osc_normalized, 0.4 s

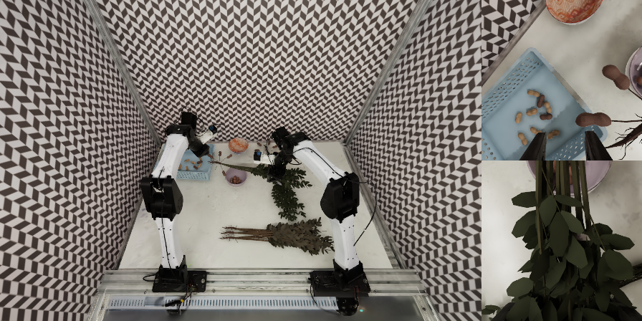R 410 -65 142, 5 35 -94, 98 -20 -2, 78. L 513 246 192, 44 -19 -88, -70 -68 -20, 34. Camera -115 55 888, 63 2 -78, 0 -100 -2

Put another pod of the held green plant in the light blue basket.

[0.000, 0.000, 0.000, 0.000, 0.000, 0.000, -0.55, -0.023, -0.343, -0.048, -0.041, 0.007, 0.037, 0.28]
